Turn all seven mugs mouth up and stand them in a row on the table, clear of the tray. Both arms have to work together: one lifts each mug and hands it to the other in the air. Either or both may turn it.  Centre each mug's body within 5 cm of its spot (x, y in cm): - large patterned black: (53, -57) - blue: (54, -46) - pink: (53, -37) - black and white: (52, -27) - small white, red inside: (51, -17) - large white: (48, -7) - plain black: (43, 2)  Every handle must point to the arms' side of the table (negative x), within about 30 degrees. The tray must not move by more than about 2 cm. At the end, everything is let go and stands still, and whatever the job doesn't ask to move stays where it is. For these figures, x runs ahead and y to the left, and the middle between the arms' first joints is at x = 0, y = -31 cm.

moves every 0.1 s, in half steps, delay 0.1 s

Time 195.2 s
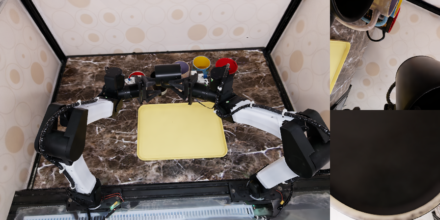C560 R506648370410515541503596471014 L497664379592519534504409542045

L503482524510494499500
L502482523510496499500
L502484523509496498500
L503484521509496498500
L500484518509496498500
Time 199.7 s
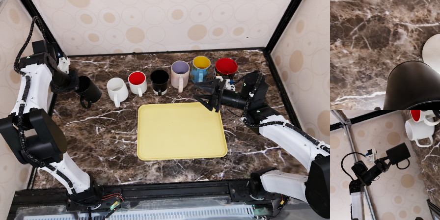C560 R528644359410515540502595470049 L409666380501593537598492517009

L507566523498502518492
L515564516500500508492
L515554514
L512544511504496502492
L509538510
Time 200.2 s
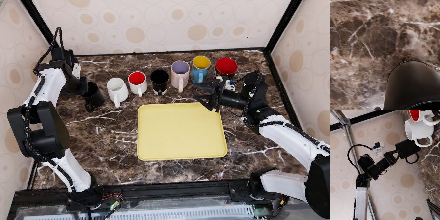C560 R528644359410515540503595470049 L411679383493594535599503513008

L508538503500494497492
L507542496494494497492
L505534493494494497492
L505528490492494497492
L505516490494494497492
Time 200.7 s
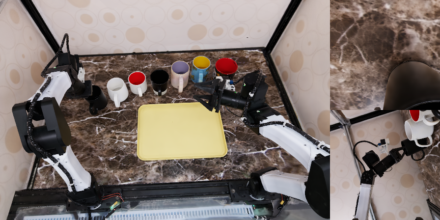C560 R528644359410515540503595470049 L412686384493594533599504512008

L505510490497494497492
L505510490497494497492
L505510490497494497492
L505510490497494497492
L505510490497494497492
L505510490497494497492
L505510490496496498492
L505510490
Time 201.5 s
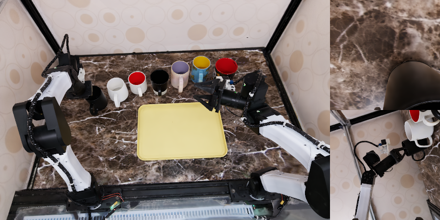C560 R528644359410515541502595470049 L412686384492594533599504513008

L503492500501498499538
L500472508507502502538
L500476500503502500527
L502482490497502500500
L504468478493502498500
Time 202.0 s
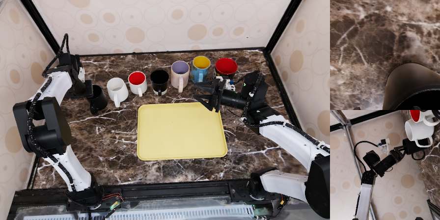C560 R528644359410515541502595470049 L412686385492594534599504514045

L506452468490500498500
L506414468493500498500
L506380471500502500500
L505368476504502502500
L504376475506502500500
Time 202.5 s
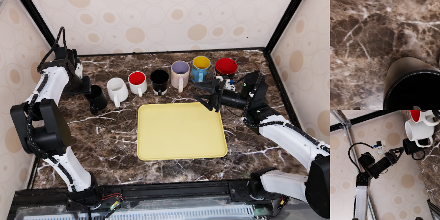C560 R528644359410515541502595470049 L412676384492594533599503514045

L506424473497502500500
L506466471489502497500
L504490472487500498500
L505494476489500497500
L502496482492500500500
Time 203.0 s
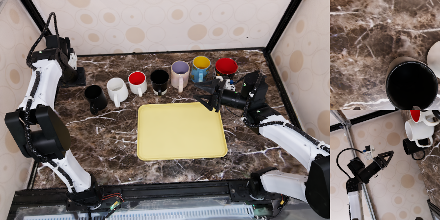C560 R528644359410515541502595470049 L413665383492593536599504514045

L502494485493502498500
L502494487494502500500
L502496490
L500500492
L500500494
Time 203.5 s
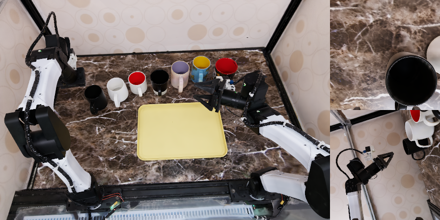C560 R528644359410515541502595470049 L413664382492594533599504514045

hold
hold
hold
hold
hold
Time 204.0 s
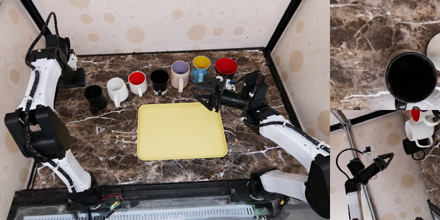C560 R528644359410515541502595470049 L413664381492594532599504513045

hold
hold
hold
hold
hold
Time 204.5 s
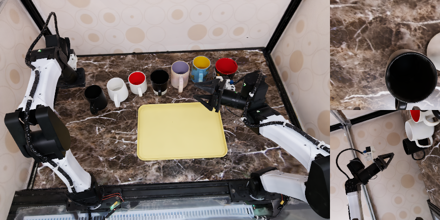C560 R528644359410515541502595470049 L413664381492594532599504513045

hold
hold
hold
hold
hold
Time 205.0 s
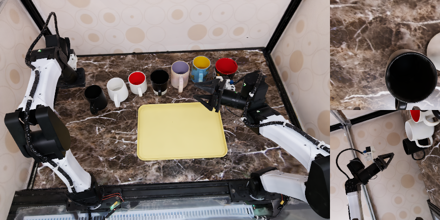C560 R528644359410515541502595470049 L413664381492594532599504513045

done
